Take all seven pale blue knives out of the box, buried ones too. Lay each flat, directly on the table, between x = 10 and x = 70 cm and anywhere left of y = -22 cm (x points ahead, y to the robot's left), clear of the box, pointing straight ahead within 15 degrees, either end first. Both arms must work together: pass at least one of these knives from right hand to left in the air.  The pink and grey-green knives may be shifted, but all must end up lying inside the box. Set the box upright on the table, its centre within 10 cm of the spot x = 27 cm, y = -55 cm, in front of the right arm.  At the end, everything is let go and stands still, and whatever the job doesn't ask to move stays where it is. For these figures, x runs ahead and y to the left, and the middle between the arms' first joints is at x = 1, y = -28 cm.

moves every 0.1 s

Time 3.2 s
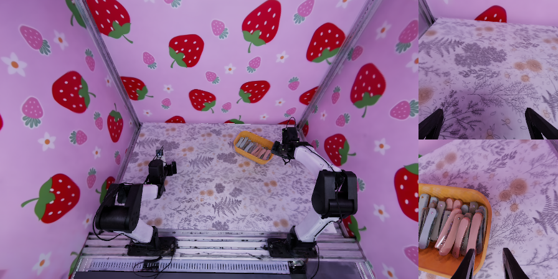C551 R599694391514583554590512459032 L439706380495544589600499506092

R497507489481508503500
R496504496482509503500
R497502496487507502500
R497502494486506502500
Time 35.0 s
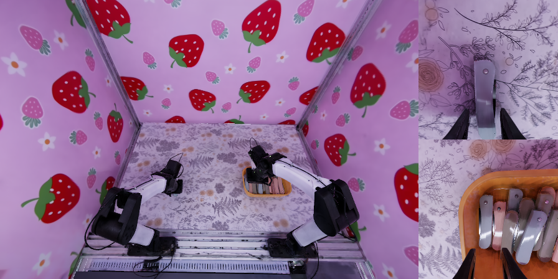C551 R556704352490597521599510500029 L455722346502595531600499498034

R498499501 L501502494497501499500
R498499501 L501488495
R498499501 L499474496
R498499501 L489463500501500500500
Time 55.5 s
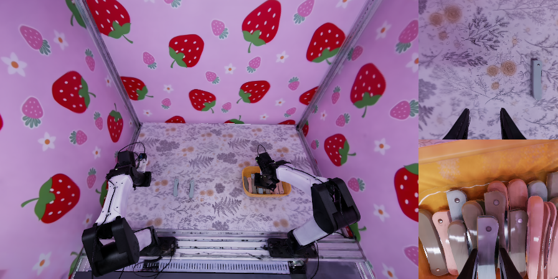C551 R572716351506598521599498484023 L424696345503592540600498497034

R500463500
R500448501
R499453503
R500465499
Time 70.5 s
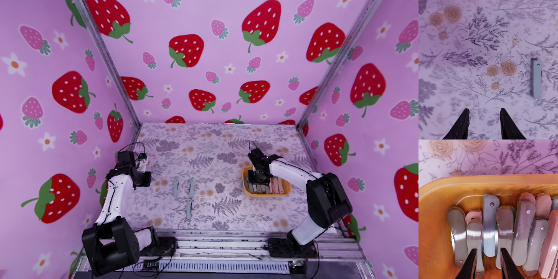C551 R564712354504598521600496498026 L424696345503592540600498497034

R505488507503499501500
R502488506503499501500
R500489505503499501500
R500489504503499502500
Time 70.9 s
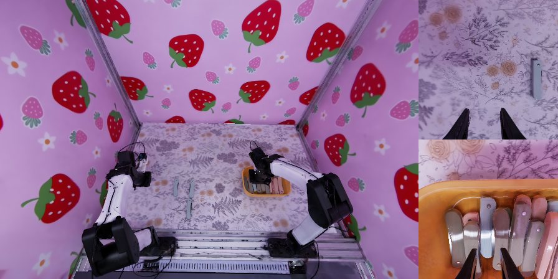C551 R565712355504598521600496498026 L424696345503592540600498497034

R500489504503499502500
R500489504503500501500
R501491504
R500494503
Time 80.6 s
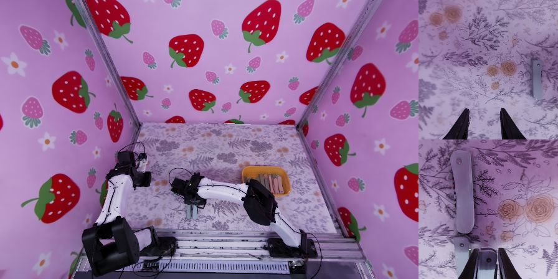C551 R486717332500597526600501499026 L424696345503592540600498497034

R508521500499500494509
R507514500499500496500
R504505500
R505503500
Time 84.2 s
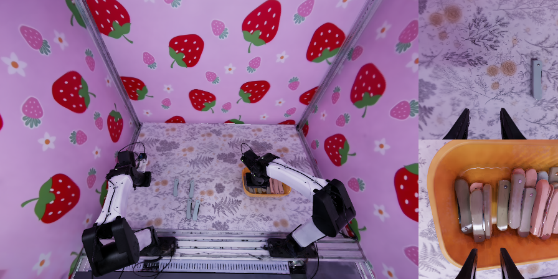C551 R562703345514597517599486497025 L424696345503592540600498497034

R533491509502496505500
R524490508503497505500
R521489509503495505500
R522490510503494505500
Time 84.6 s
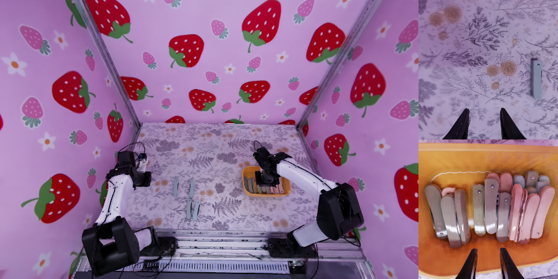C551 R573703347514598516599486496025 L424696345503592540600498497034

R531491511503495505500
R522490509504496504500
R521490509504495504500
R521491510504494504500
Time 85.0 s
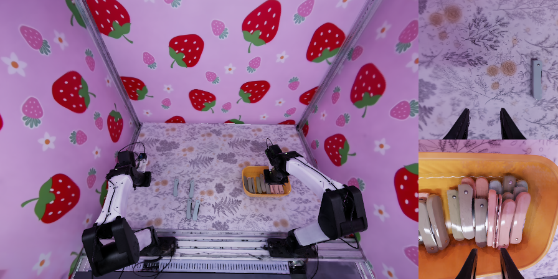C551 R584703349514598514599486497025 L424696345503592540600498497034

R525492511504496504500
R523492511505496504500
R509492508505495504500
R504496507505495504500
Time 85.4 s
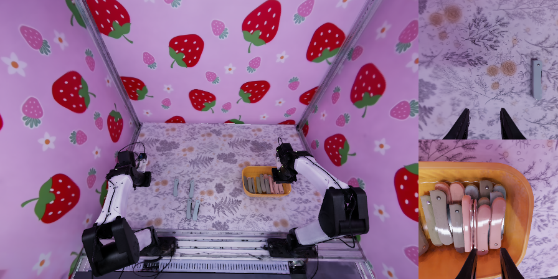C551 R593703350515598514599486497025 L424696345503592540600498497034

R501500506505496504500
R502503506505497504500
R501502507505498504500
R500501509505498504500
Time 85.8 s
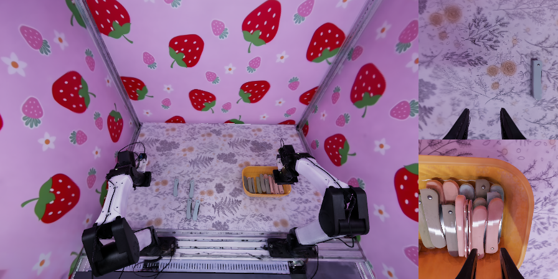C551 R595706350514598514599486498025 L424696345503592540600498497034

R499501509505498504500
R500502508504498504500
R500504507504498503500
R499502507504498503500
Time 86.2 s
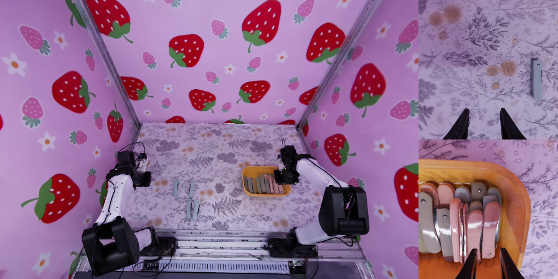C551 R596707350514598515599486499025 L424696345503592540600498497034

R497500507504498503500
R496498507504499504500
R495497506503499504500
R495497505503499504500
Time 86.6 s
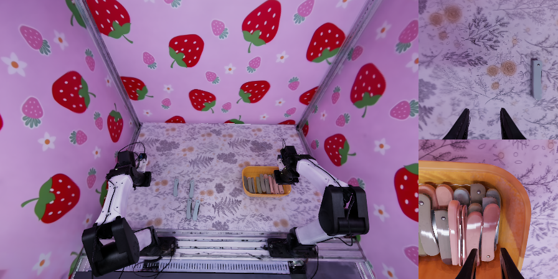C551 R596708351514598515599486499025 L424696345503592540600498497034

R495497505503499504500
R496497505503499503500
R497497504502499502500
R498497502
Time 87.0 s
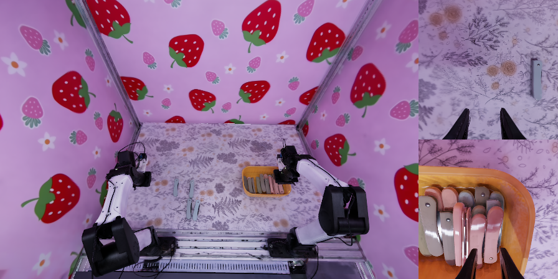C551 R595708352511598517599489500025 L424696345503592540600498497034

R499497501
R500497501
R500497501
R501497501
R501497501
R501497501
R500497501
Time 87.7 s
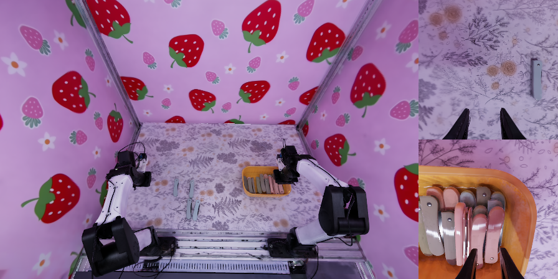C551 R595708352510598517599489500025 L424696345503592540600498497034

R500497501
R500498501
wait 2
R505506494500504501500
R510513487501507502500
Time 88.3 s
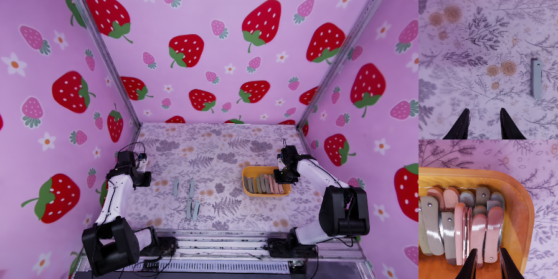C551 R596707352511598518599489499025 L424696345503592540600498497034

R511520485500507502500
R507525487499506502500
R501524495500503501500
R499524500
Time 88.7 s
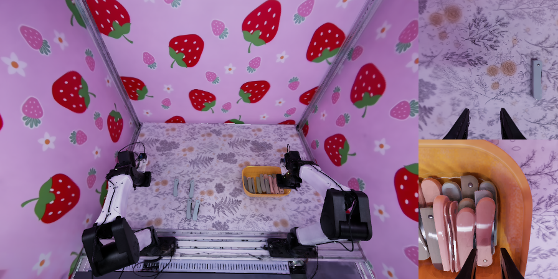C551 R599712348511598518599490494025 L424696345503592540600498497034

R499520499
R499516499
R499513498
R499512496497502501500
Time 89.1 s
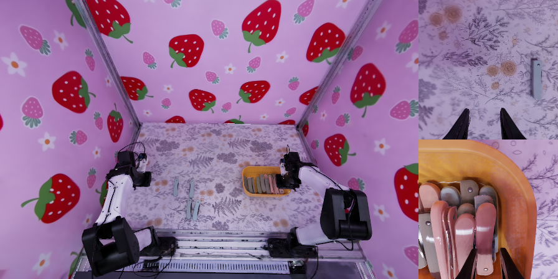C551 R599714349511597520599490494025 L424696345503592540600498497034

R499512495497502501500
R499512494496501501500
R499510494497501501475
R499506496498501501475
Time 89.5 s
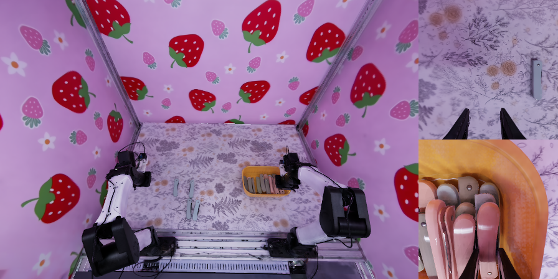C551 R599716348511598518599491493020 L424696345503592540600498497034

R500504497499501500480
R500504497499500500480
R500504497499500500480
R500504497
R500504497
R499495497
R499487497
R497475497
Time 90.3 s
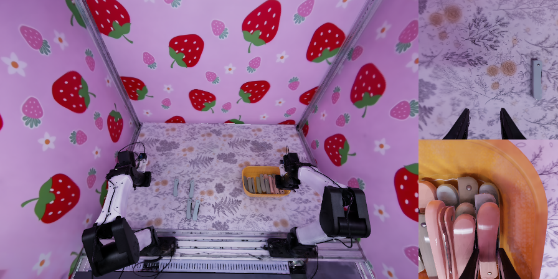C551 R598715348510598518599491492020 L424696345503592540600498497034

R495464499
R496465502
R497471504
R497482501
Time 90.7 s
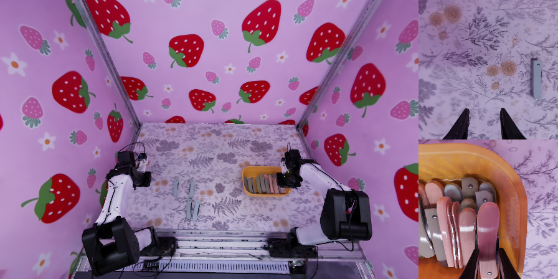C551 R598710348510598516599491491020 L424696345503592540600498497034

R497486500
R498486503
R498486505503499500490
R500490505
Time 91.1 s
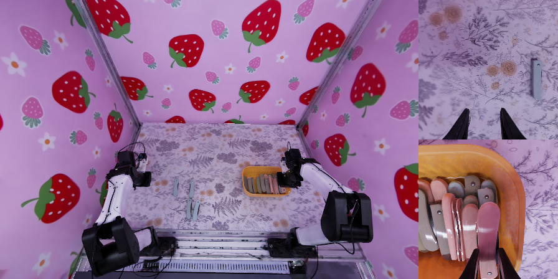C551 R598707348510598517599491491020 L424696345503592540600498497034

R500495503
hold
hold
hold
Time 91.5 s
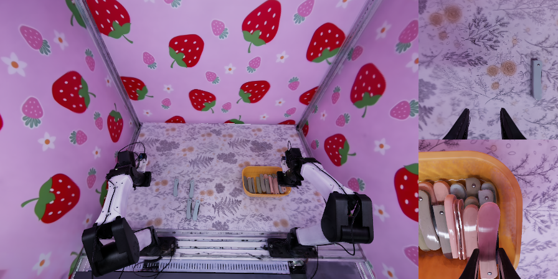C551 R598707348510598517599491491020 L424696345503592540600498497034

hold
R485501503
R470501504500499500490
R471501504
R471503504499501499490
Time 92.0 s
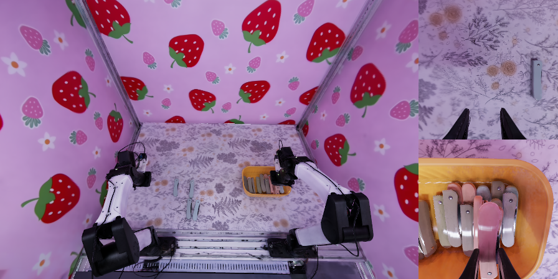C551 R588705350508598520600493497020 L424696345503592540600498497034

R471506504498503499490
R471507503498503498490
R472514503498503498490
R478521502498504498490
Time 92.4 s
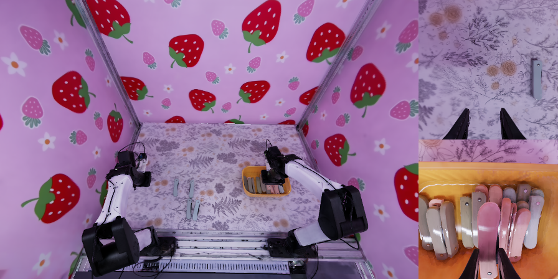C551 R578707350508598519600493498020 L424696345503592540600498497034

R488529502498504498490
R496533503500504498490
R503526503501504498490
R504520500500503498490
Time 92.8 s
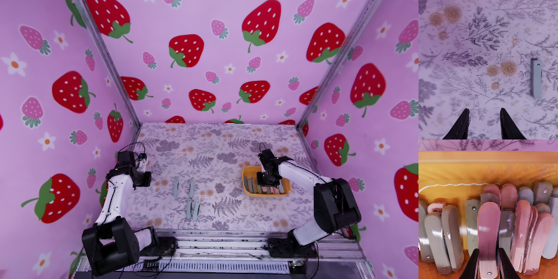C551 R575713351508598518600492497020 L424696345503592540600498497034

R504513500500502498490
R504511499499502498490
R505512497498502498514
R505512496498502497509
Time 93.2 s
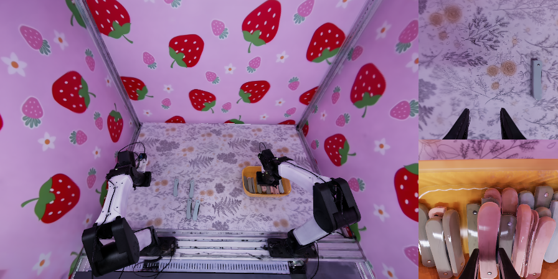C551 R575713352508598519600493496026 L424696345503592540600498497034

R505510496498502498508
R504507497
R502503499
hold
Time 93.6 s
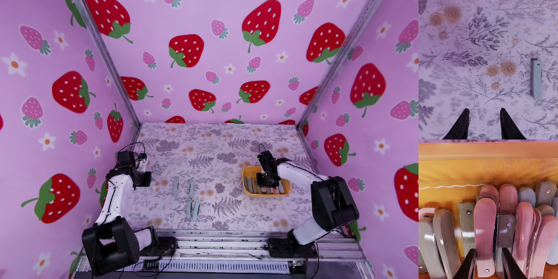C551 R576715351510598518599491495029 L424696345503592540600498497034

hold
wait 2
R500489499
R500478499
R499472500
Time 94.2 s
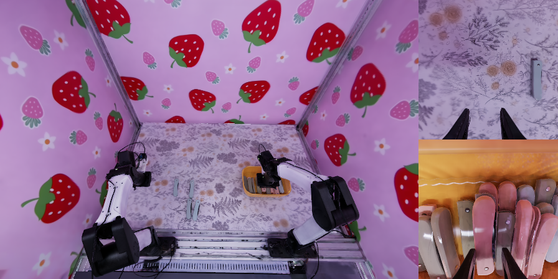C551 R576715350510598516599490495029 L424696345503592540600498497034

R499467503
R511473503502499500500
R525481502
R535487501501497499500
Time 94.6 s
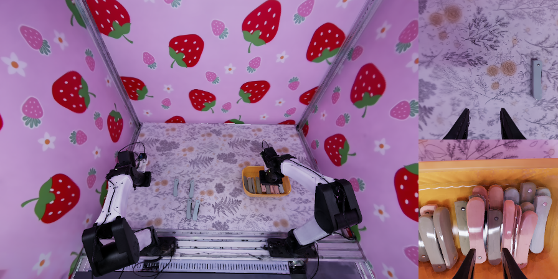C551 R580710352511598517599490493029 L424696345503592540600498497034

R535490501501496499500
R528493498501494499500
R521494498501493499500
R516493500502494500493
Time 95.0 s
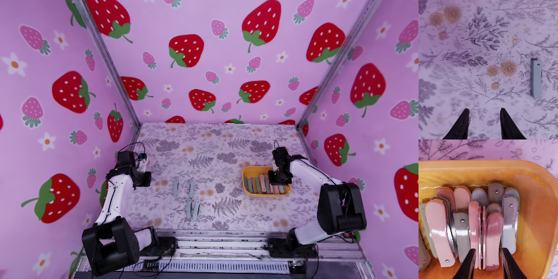C551 R590710351513598515599488494028 L424696345503592540600498497034

R513492502502495500493
R510492502502495501500
R508492502503496501500
R507492502503496501500
